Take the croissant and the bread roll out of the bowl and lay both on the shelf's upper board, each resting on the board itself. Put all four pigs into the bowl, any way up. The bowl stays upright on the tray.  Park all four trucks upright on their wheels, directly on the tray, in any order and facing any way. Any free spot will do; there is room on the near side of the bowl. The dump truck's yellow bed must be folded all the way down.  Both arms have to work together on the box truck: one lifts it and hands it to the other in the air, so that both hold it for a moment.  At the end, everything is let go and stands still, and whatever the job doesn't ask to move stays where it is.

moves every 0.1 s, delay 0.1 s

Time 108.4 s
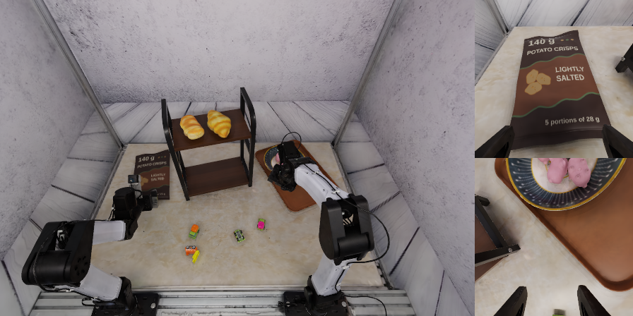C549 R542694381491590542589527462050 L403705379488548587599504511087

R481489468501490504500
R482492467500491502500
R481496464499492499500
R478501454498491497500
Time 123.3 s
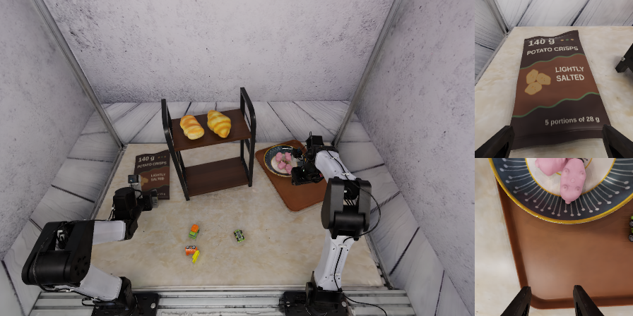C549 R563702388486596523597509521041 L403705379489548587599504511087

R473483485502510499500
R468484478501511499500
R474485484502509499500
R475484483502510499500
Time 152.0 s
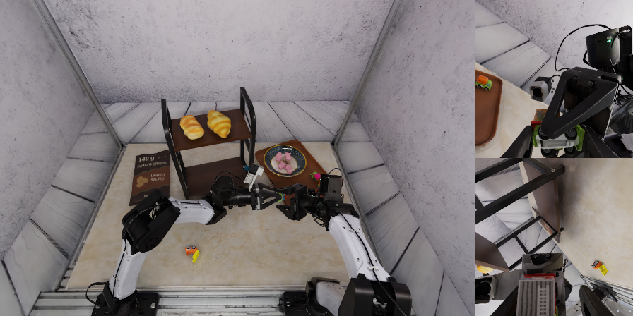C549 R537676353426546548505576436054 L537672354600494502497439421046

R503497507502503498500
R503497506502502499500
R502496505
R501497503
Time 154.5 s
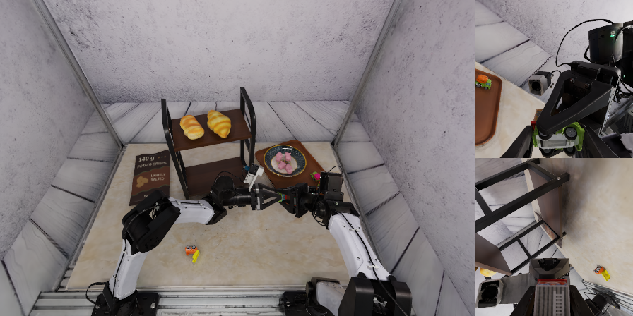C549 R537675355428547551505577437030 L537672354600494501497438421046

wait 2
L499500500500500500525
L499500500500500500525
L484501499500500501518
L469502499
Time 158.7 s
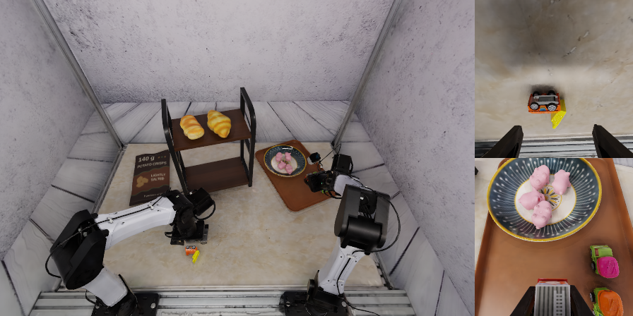C549 R578705394472574562593505535030 L461709326503600493600497502069

R503522499500499496490 L497498498
R502519497500500497490
R502517497499500497490 L501498501
R502517497 L501499502
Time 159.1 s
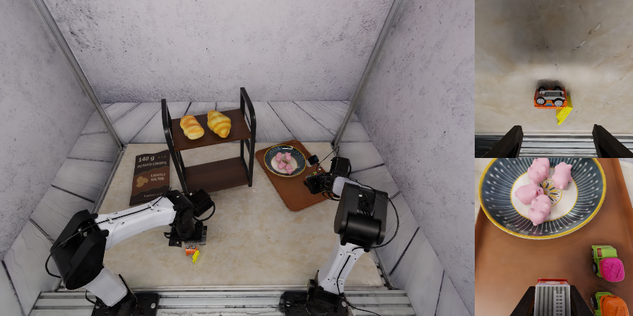C549 R579709394473574562593503537030 L460709325500600492600500503069

R502518497
R502521496
R502521495
R502518495
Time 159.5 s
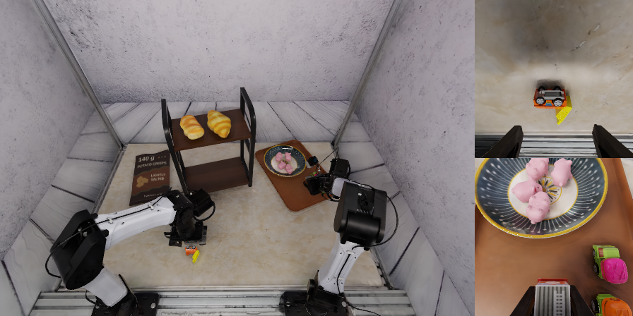C549 R579711394473574562593503537030 L460708325501600492600500503069

R502514496
R502511496
R502511496
R501511495
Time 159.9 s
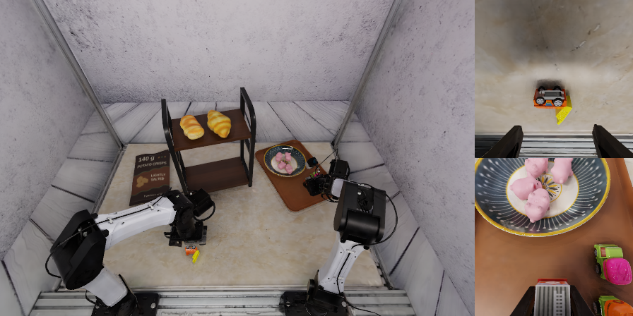C549 R579712394473574562593502537029 L460708325501600492600500503069

R501511495
R501510495
R501507497
R501503499
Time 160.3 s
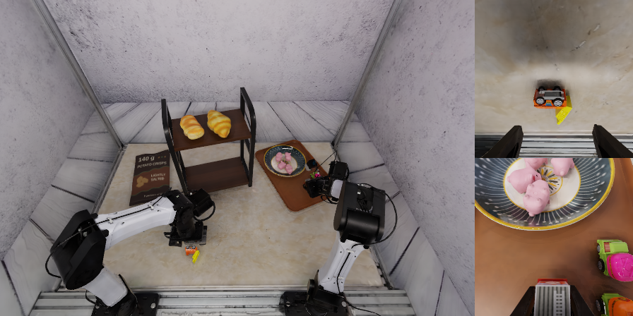C549 R579715393474575561593502537029 L460708325501600492600500503069

hold
hold
hold
hold
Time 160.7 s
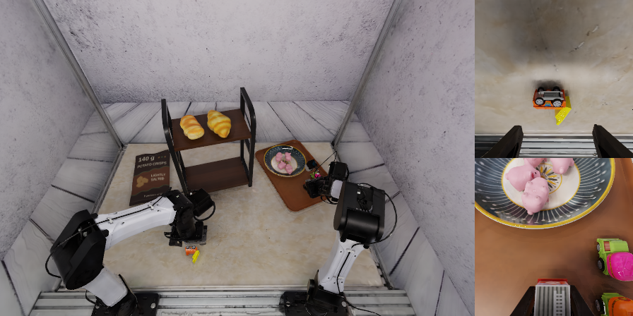C549 R579715393475575561593501537029 L460708325501600492600499503069

R500499499500500500517 L498508502500499500505
R500498499500500500517 L496516504500497500505
R501488497500500500513 L495521503
R502479494 L493525501499497501500
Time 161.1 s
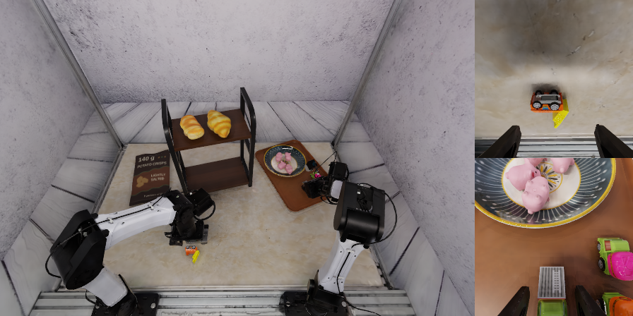C549 R579715393475575561593501537045 L460709326502600494600498504073

R502478494 L494520500499498502500
R502471495 L496517499
R502469496 L496515499
R503469496 L495516498498499502500
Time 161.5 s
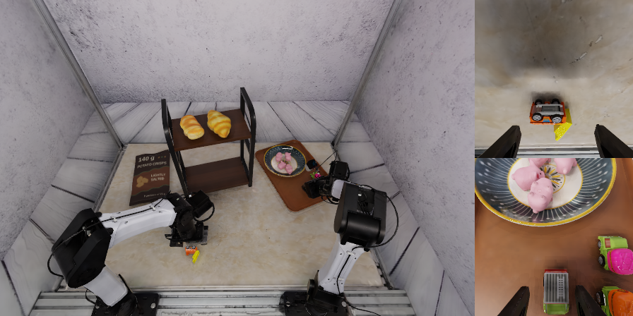C549 R579713391475576560593502538045 L460713327503600495600497505073

R504469498 L493516497497499503500
R506470499 L493514497497499503500
R506472500 L493513496498498503500
R506476501503501500500 L493514495498499502500
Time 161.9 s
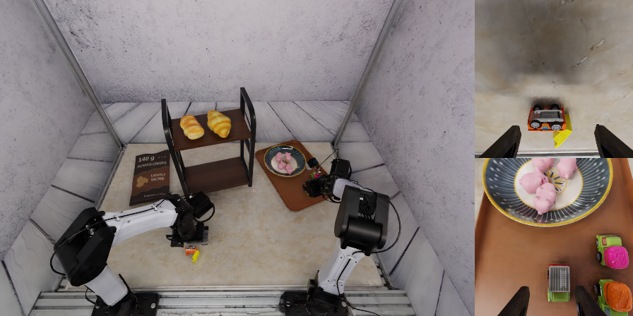C549 R579709390474576559593502538045 L460715327504600495600497505073

R504479502503501500500 L493516495497499503500
R504480503503501500500 L494517496497499503500
R504480503503501500500 L495516497498499502500
R504480504504501500500 L494514496498499502500
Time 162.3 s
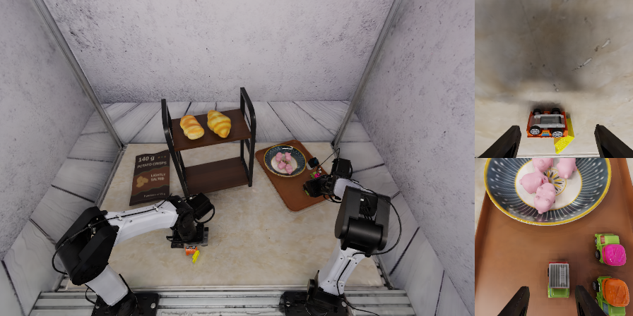C549 R579708389474577559593502538045 L460717327503600495600497505073

R505480504504501500500 L494511495498499502500
R504481504504501500500 L494508496498499502500
R503488503 L494508496497499503500
R500496501 L494508495497499503500
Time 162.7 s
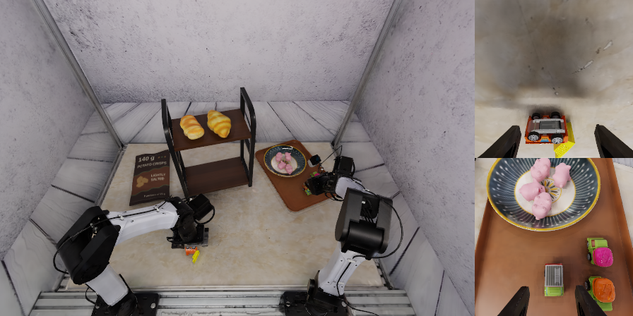C549 R580703390476575562593499537045 L460718327504600495600496505073

R498502499 L493508495497499503500
R499503499 L494507495498499502500
R499502499 L495505497
R500502500 L498502499
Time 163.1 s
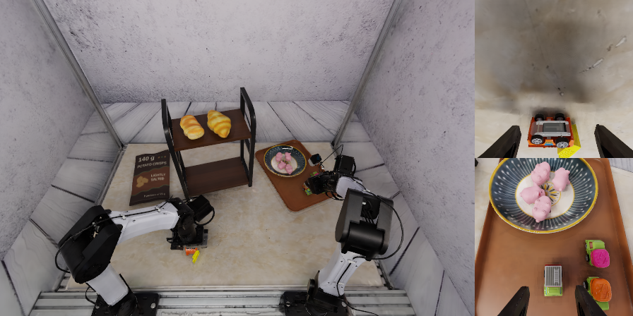C549 R580703390475575562593500537045 L459720326502600493600498505073

R500502500
R500502500
R500502500
R500502500
R500502500
R500502500
R500502500 L500501500500499501466
R500502500 L500501500500499500466
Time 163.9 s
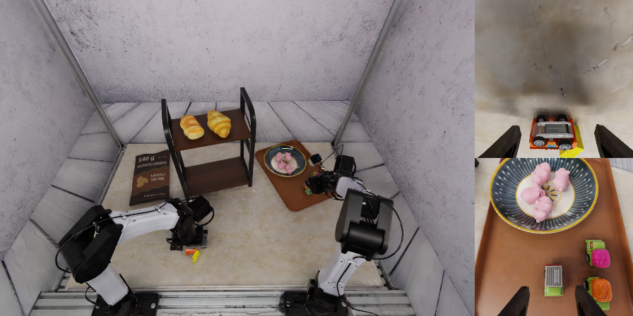C549 R580703390475574562593500537045 L458720326502600493600499505059

R500502500 L500501500500500500480
L500501500
hold
R500502500
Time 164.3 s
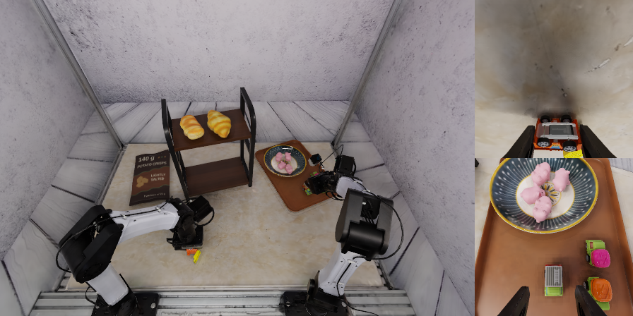C549 R580703390475574562593500537045 L458720326502600493600499506043

L500501500500500500506
hold
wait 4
R490496491500503502509 L500490500500500500490
R480492483500506505509 L500479500
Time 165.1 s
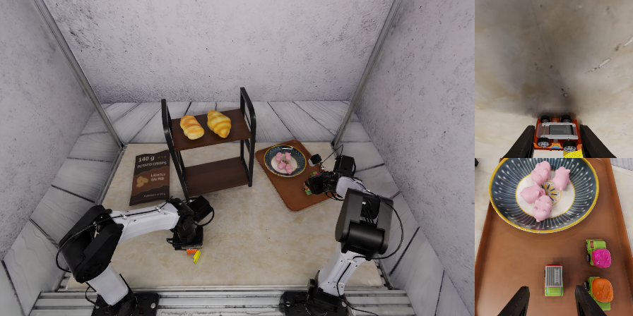C549 R580703390475575562593501537047 L458721326502600493600499506043

R471487474501508507506 L506469502500498496490
R466479472504510507500 L513459505500497492490
R469475476506511506500 L517455507500495489490
R471477477507513507500 L524456508499494486490
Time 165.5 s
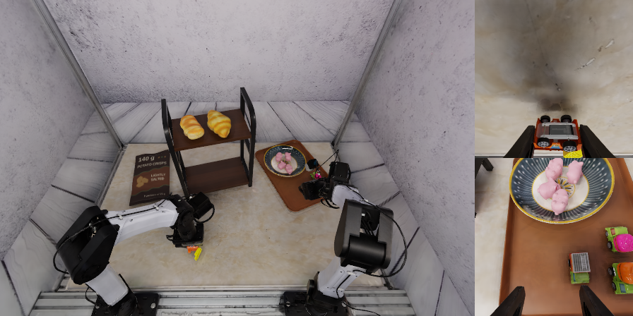C549 R570700380473573563595509529054 L461714328506600494600494508043

R473480477507514508500 L530460508497493485490
R473482476507515509500 L535462509497493484490
R473480477507515510500 L539465511496492483490
R474479477508515511500 L540470512495492482490
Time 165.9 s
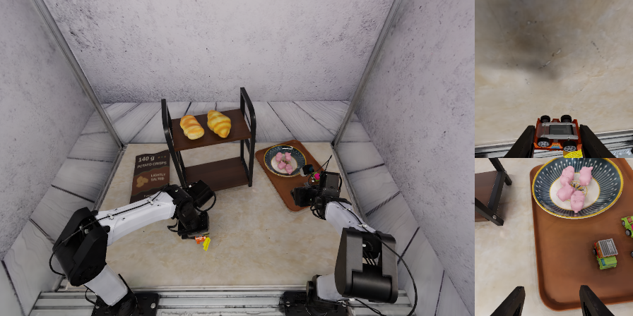C549 R559696371474568569597517520054 L471704333522598495597479514043

R477480479508515511500 L538476511494492483490
R477482478508515512500 L541478513494492482490
R477482478509515513500 L545477516495492481490
R479483479508514512500 L545477517496493481490
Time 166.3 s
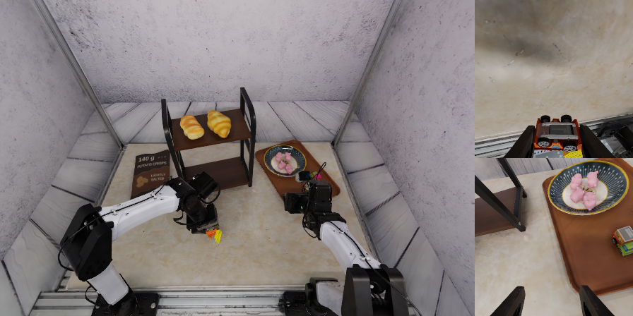C549 R551692364474561575596526512054 L480700336533594492593469522042

R480482478508513514500 L547476518496493480490
R480481479508513515500 L548476519496493479490
R482484479508513514500 L547476518496493479490
R482485478507512515500 L549475519496493479490
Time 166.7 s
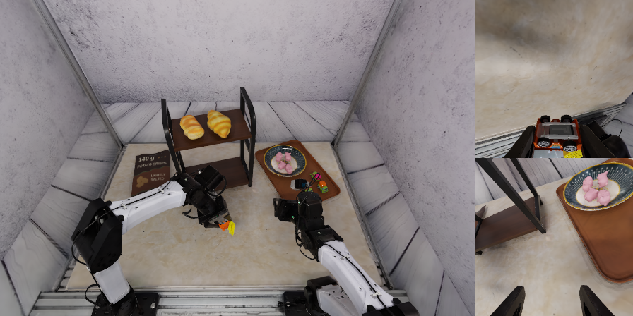C549 R541687356471552580592538508054 L491697341548588492585457531042

R483485478506512515500 L551474519496494478490
R485485478505512515500 L552472520497494478490
R488487480504511514500 L552471520498495478490
R493493483502512512500 L551471519498496479490
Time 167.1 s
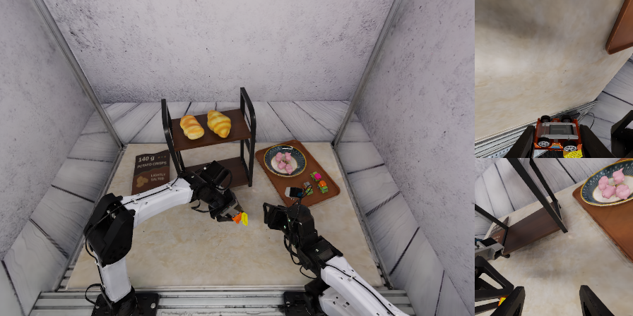C549 R530681348466542584585552509054 L503695347561579493574446540042

R497497487501511509500 L549470517499497480490
R500498490501510507500 L544472513499498482490
R506501495500509504500 L538473510499499484490
R509502498501508502500 L533474508500500486490
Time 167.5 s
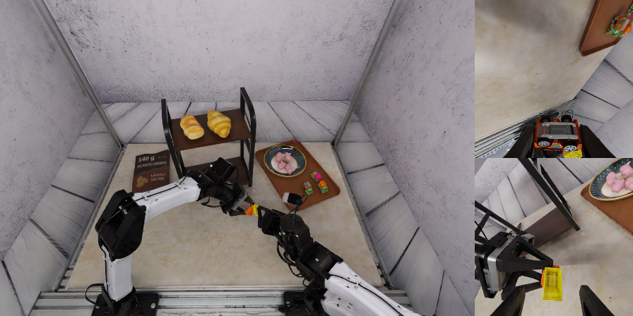C549 R526678343465537586579561506054 L514693353572570495564438546042

R510503500501506500500 L529475507501501488490
R509503500501505499500 L526476505501501489490
R507502500501504499500 L523478504501502490490
R506502499501503499500 L522479503501502491490
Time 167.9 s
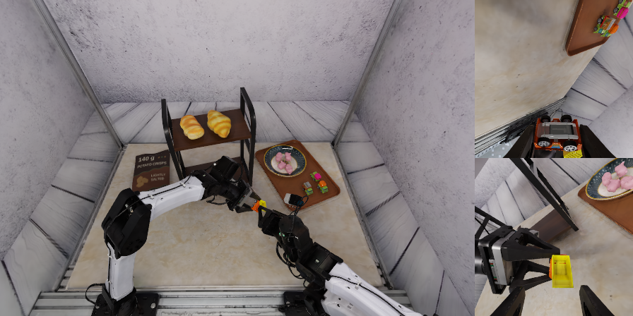C549 R527678343467537587578562503054 L519691355576565496558435548042

R505502499501503499500 L521480502502502491490
R503502499 L521479502502502491490
R502501500 L519480501502502491490
L517480501502503492490
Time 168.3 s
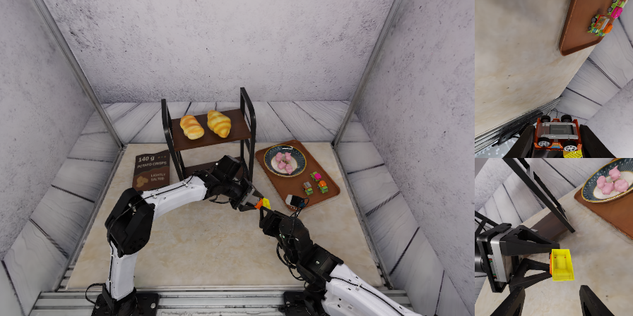C549 R528678342470536588579561501054 L522690357579562496555433550042

L514481500502503493490
L513481499502503494490
L512482498502503494490
L512482498502503494490
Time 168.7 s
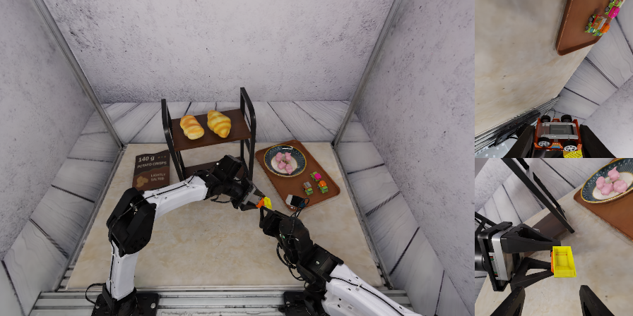C549 R528678342470536588579561501054 L523689357579561496554432550042

L510485498502503495490
L506490498502502497490
L502496499
hold
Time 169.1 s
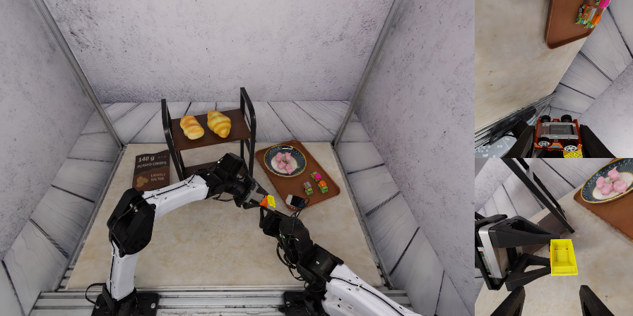C549 R528678342470536588579561501054 L526685357582557496552429547042

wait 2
R499504504
R500507508
R499509512
R498506514
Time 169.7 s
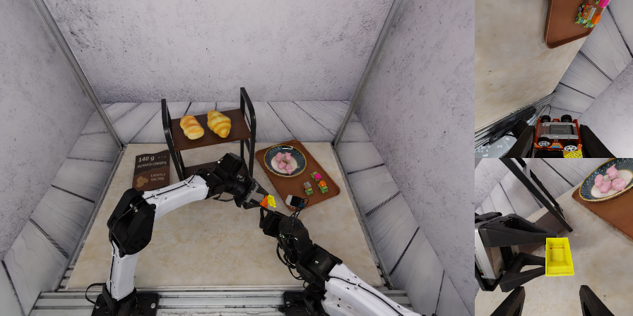C549 R529681343471538588579561500054 L526685357582557495552429547042

R495501514503498501500
R494497514504497501500
R494496513505497501500
R494495513505498501500
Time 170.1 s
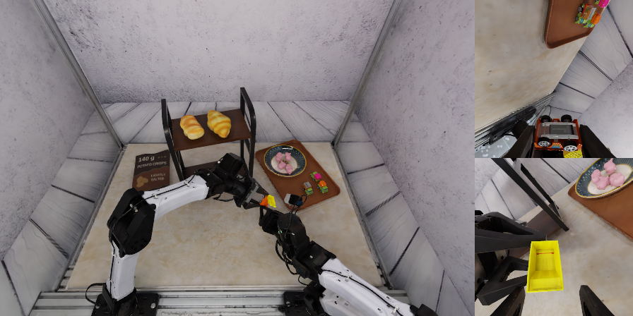C549 R529684347472540587580561498054 L526685357582557495552429547042

R495495512504498501500
R495495512504498501500
R496494512504499501500
R495494512504498501500
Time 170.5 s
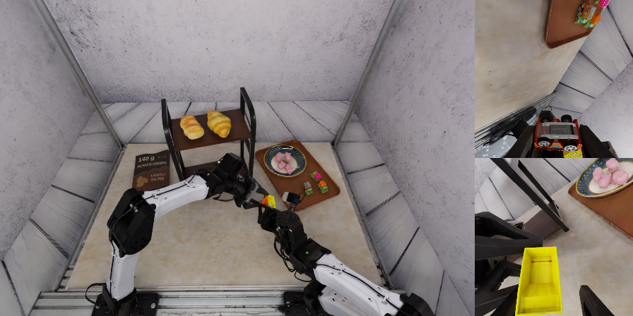C549 R528687349471541587580560498054 L526685357582557495552429547043

R495493512505499501500
R495493513505499501500
R495492511505499501500 L501499497
R496493511504499501500 L502499494
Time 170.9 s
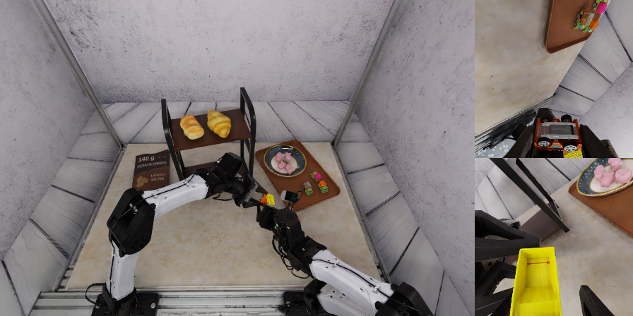C549 R527688352471541587580560498054 L525686359581558498552429547043

R496493511504499501500 L503498492498503499490
R496493511504499501500 L504498491498503499490
R497491509504499501500 L504498490497503498490
R498490508504499500500 L505498489497504498490
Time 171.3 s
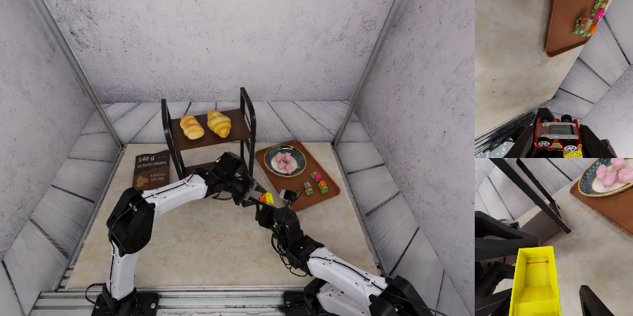C549 R526689353470540587579561499054 L524686360581559500552429547043

R498492507503499500500 L506498488497504498490
R498491506503499500500 L506497488497504498490
R498492506503500500500 L506497488497504498490
R498492506503500500500 L506497488497504498490
R498491506503500500500 L506497488497504498490
R499491506503500500500 L506497488497504498490
R498491506503500500500 L506497488497504498490
R498491506503500500500 L506497488497504498490
R498491506503500500500 L506497489497504498490
R499491506503500500500 L506497489497504498490
R499491506503500500500 L506497488497504498490
R499495503503500500500 L506497488497504498490
R500499499503500500500 L506497489497504498490
R501497496503500500500 L506497489497504498490
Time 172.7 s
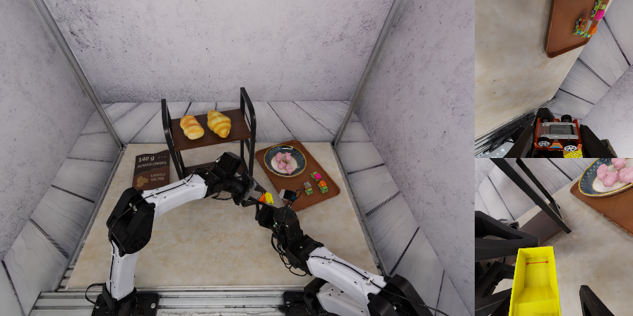C549 R526689353470540587579561499054 L524686360581559500552428547042

R502494494503500500500 L505497489497504498490
R503490492 L504498492498503499490
R503488491 L502498495
R504486489
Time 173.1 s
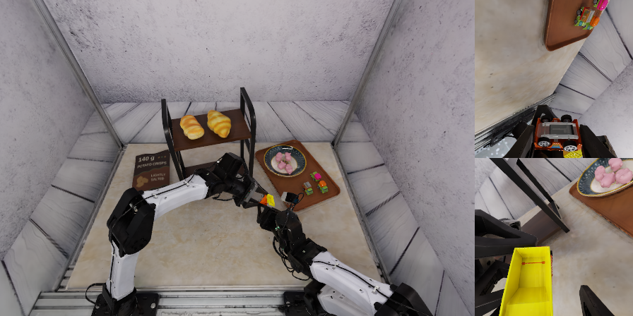C549 R528688350470539587580560500054 L526685356582557495552428547042

R503483489 L499501503
R504482487 L497502507501497502490
R505483486 L494502512502496502490
R504488491 L492503518503494502490
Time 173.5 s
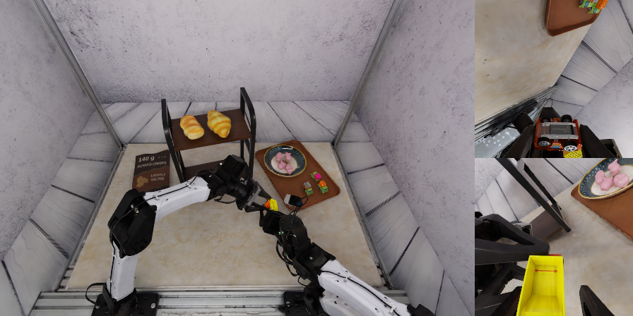C549 R529685346469537588579561502054 L528685351583555489554429546043

R503492496 L491502522504493502490
R502493501 L492503521504493502490
R500493502 L493502518504494502490
R499490503 L496502512503496502490
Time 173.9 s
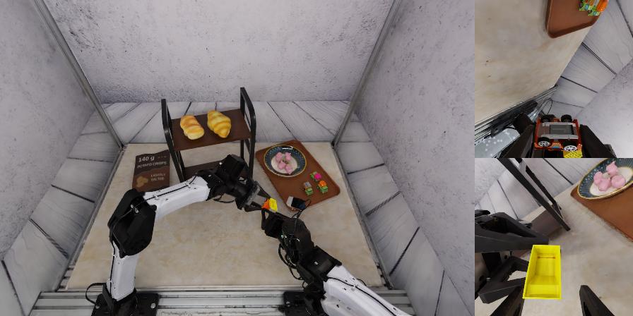C549 R530684343470538587580561502054 L526685354582556492553430548043

R499489503 L499501505503498501490
R499489503
R499493502
R500497501
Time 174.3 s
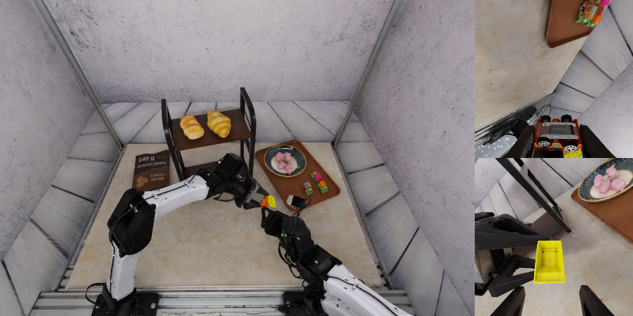C549 R530681344470536588579561502054 L526685356582558495553429547043

L501500498
L501500498
hold
hold
hold
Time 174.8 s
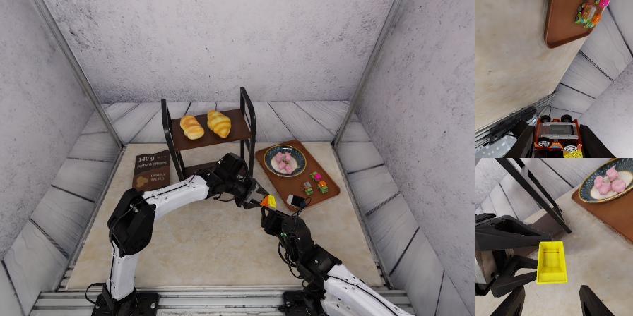C549 R530681344470536588579561502054 L526685356582557496552429547042

hold
hold
R498502504
R496503507
R494504510
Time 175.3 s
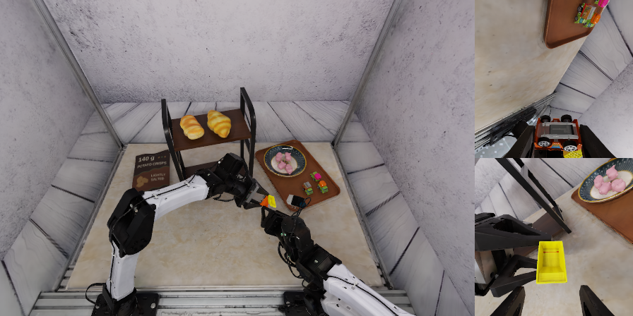C549 R530682344470537588580561501054 L526685356582557496552429547042

R494501512
R495497513503499503500
R495494512504499503500
R494494511504499503500
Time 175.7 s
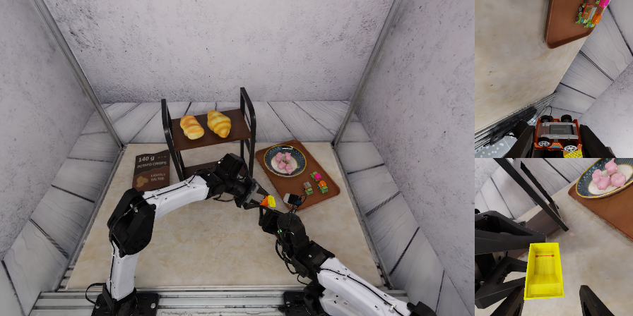C549 R529685348471540587580560499054 L526685356582557496553429547042

R494494511504498502500
R495494511504499502500
R495494511504499502500
R494494511504498502500
